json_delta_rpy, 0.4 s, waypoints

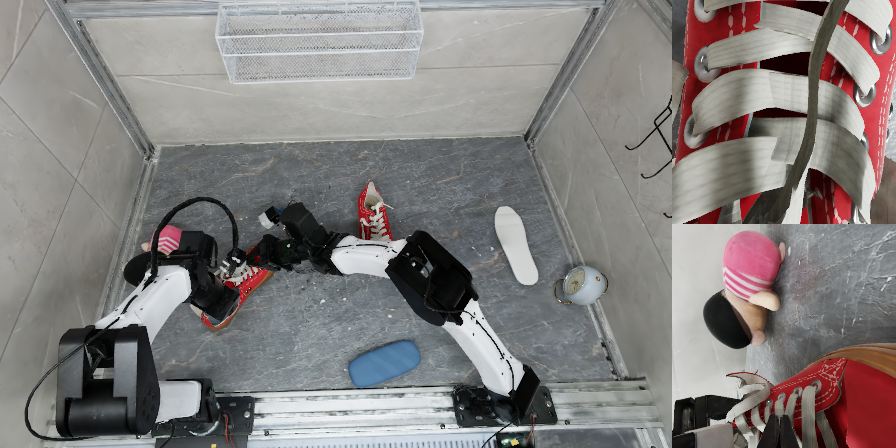R 323 232 65, 1 91 -41, 17 -41 -90, 3. L 232 293 33, 12 -6 -99, -52 -85 -1, 52. Camera -102 36 900, 53 -1 -85, -3 -100 -1

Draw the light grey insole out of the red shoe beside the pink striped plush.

{"right": {"position": {"x": -2.0, "y": -11.4, "z": -28.2}, "rotation": {"roll": -3.9, "pitch": 2.5, "yaw": -1.0}}, "left": {"position": {"x": -5.5, "y": 1.4, "z": -16.0}, "rotation": {"roll": 0.4, "pitch": 1.4, "yaw": 0.4}, "grip": 0.36}}
